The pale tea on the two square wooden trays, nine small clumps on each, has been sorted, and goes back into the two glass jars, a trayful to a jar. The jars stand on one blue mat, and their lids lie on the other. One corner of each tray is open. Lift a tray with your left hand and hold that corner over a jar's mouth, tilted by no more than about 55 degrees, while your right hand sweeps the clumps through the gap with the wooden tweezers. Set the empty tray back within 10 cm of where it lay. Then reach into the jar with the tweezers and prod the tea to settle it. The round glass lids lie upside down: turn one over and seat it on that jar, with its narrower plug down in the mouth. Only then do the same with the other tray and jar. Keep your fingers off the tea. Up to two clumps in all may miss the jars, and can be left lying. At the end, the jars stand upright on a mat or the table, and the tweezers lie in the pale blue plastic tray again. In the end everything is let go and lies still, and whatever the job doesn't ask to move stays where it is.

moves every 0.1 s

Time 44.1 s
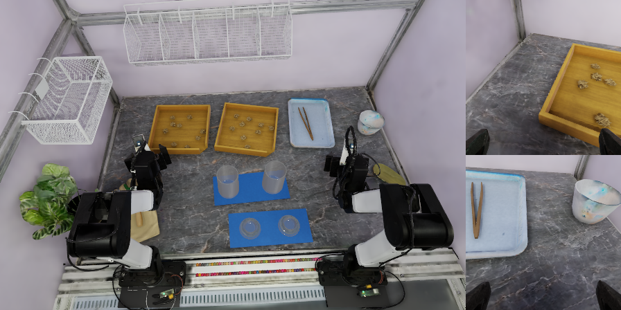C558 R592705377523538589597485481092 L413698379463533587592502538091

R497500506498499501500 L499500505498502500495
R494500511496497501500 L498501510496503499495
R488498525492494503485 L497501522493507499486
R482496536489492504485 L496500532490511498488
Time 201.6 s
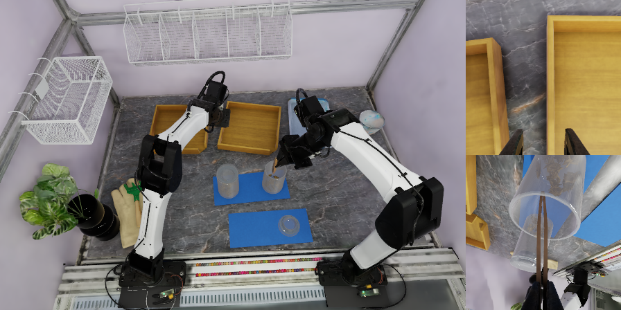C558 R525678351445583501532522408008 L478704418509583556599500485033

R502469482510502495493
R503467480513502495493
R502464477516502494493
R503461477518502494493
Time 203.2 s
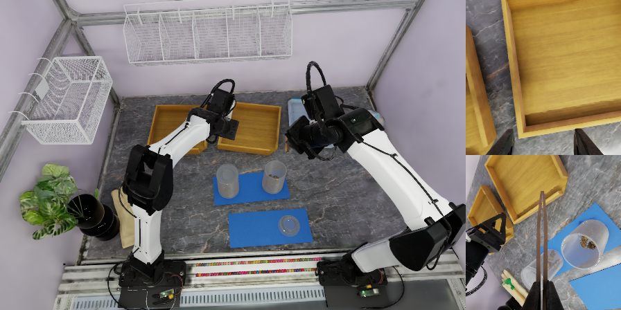C558 R534660360466583544565554447008 L487695398518583553594500467048

R513520521507491487493 L516472471503510498500
R514523521507492487493 L516471470503510498506
R515523522508491487493 L515471466502511498506
R517525525509491486493 L517471459501512498500
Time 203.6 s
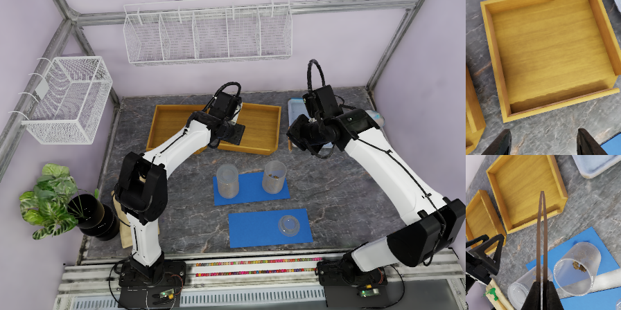C558 R537664366470583548574551457008 L493689389524581553591500459053

R514521521507493488493 L514474466501510498500
R513521522507492488493 L513475465501511498500
R515521523508491487493 L512479462501511499500
R518525526509491486493 L514480455501512500500
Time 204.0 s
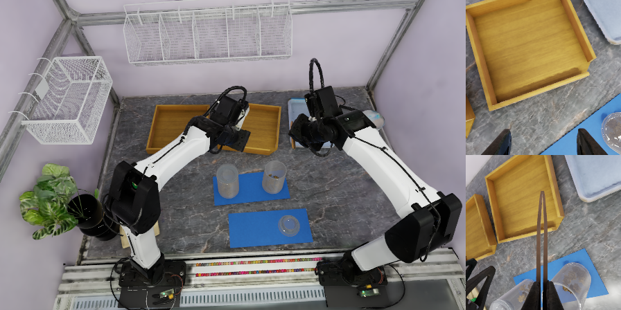C558 R541669372474581552582547467008 L497683380530581551587499450053

R515522520507493488493 L512481464501510499500
R514521522507492488493 L512482464501510499506
R515520524509492488493 L510485462501510499506
R519523528510491486493 L511488455500511499500
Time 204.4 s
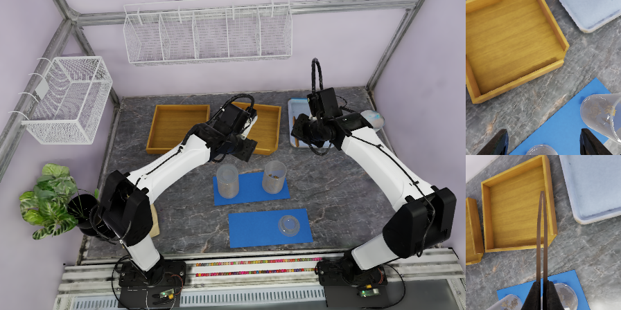C558 R544672378477580556587542475008 L502681371534580549583499444059

R516522521507493488493 L510488463501509499500
R515520522507492488493 L510487464501509498500
R515519524508492488493 L510490462501509498500
R519523527509491487493 L511492456501510498500
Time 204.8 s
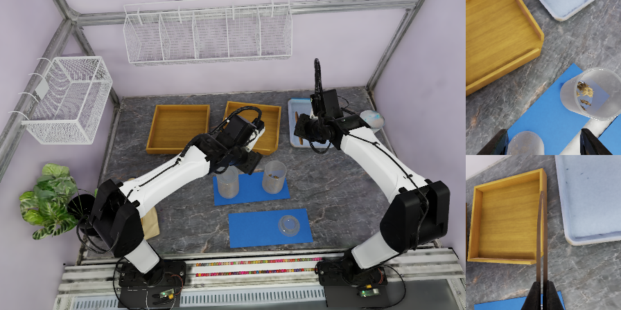C558 R548676384480577560592535485008 L506680359539580546577499436059

R516521521507493489493 L510490464502508498500
R516521522507492489493 L510489466502508497500
R516519524509492488493 L510490465502507497500
R519522528510491487493 L512491458502509497500
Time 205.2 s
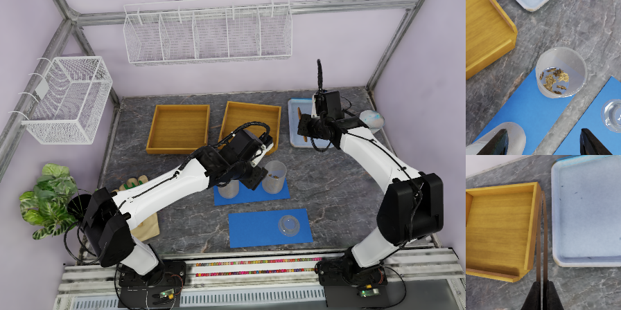C558 R553682392484574566596526495008 L511680345544580540568499427059

R515521521507493489493 L510490468502506497500
R516520523508492489493 L511493472503506496505
R517518527509490488493 L512498472503506496505
R519521529510490487493 L514503468503508497500
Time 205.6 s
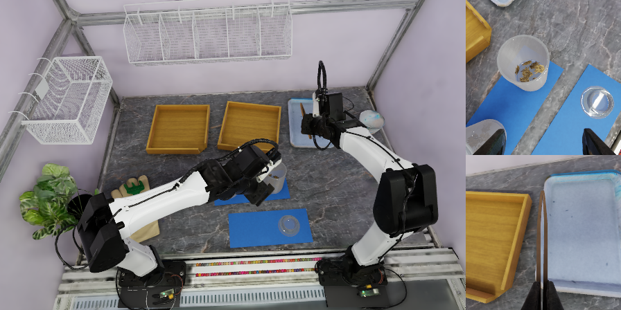C558 R559686400487570570599516503008 L515682334548580536561499420063

R520526530508491488493 L519507467503510496508
R517526529508490490493 L521509472503510495508
R514524529507491491493 L521511476503509495505
R512523528506492493493 L523515480504510494511
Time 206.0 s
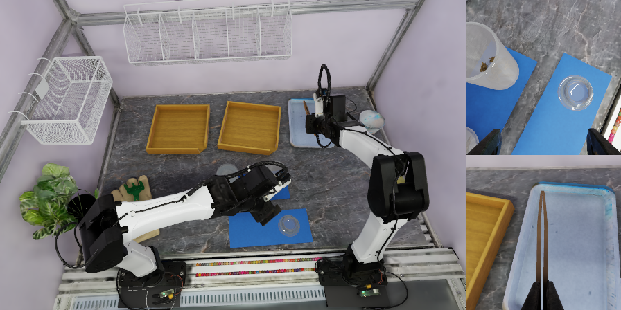C558 R565695408489568573599506510008 L521688323553579531551499414073

R510521527506493495493 L525520482503511495511
R508515527506494497493 L524524485503511496506
R506508523506496498493 L522519488502509496500
R504503518506497498493 L520513489502509496507
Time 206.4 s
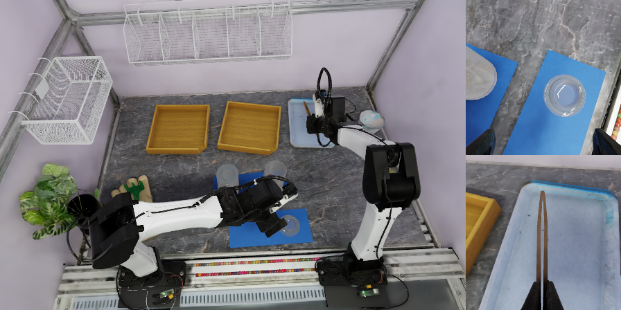C558 R568701415488566574599502514008 L526696319555579528544501410082

R502502514505497499493 L518508490502508495507
R502503511504497499493 L516508490502508496500
R503505510502498500493 L513509490501507497500
R503506508 L512508491501507498500
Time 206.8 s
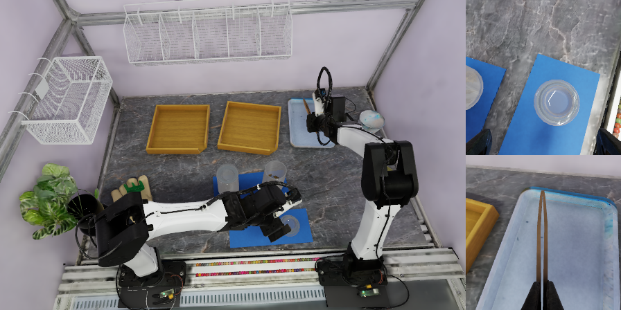C558 R568701417488565575599501515008 L529700317558577526539501408087

R502505507 L510506493501506498500
R501504505 L509505493500506498500
R501504504 L508506492500505498500
R501504504 L508507491500505498500
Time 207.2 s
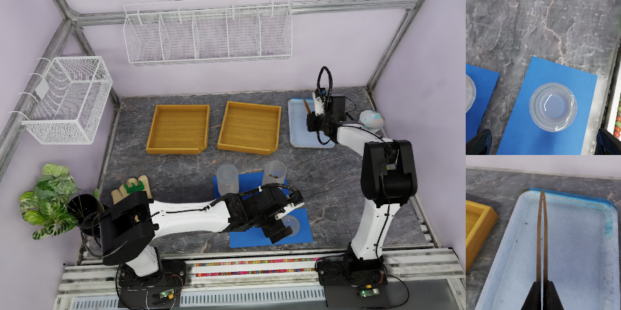C558 R568701418488564576599501515008 L531701317560576525537501407087

R501504503 L507506491500505499500
R501504503 L506504493500505499500
R501503502 L505501495500504499500
R501502502 L505500496500503498500
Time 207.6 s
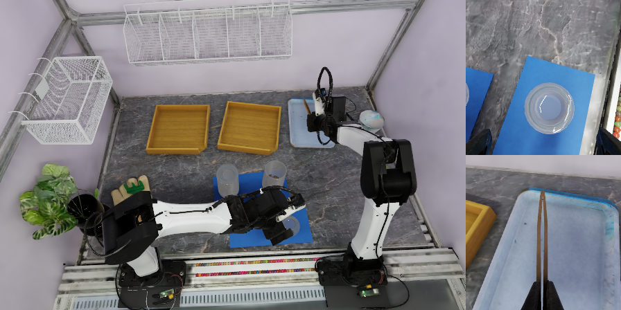C558 R569702418487564576599501516008 L532703316560576524535501406087

L504500496500503499500
L503501496
L502501496
L502501497
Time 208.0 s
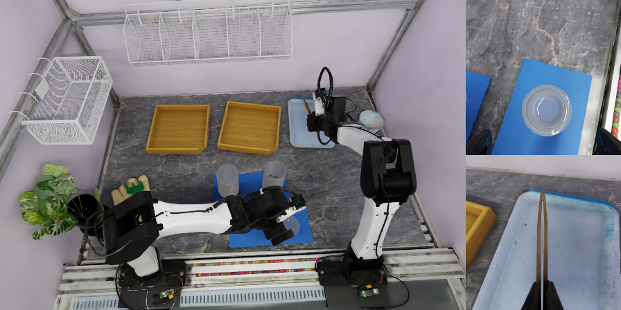C558 R569702419487564576599501516008 L532703315561576523534501406087

L501501498
hold
hold
hold
R499505501 L504506501
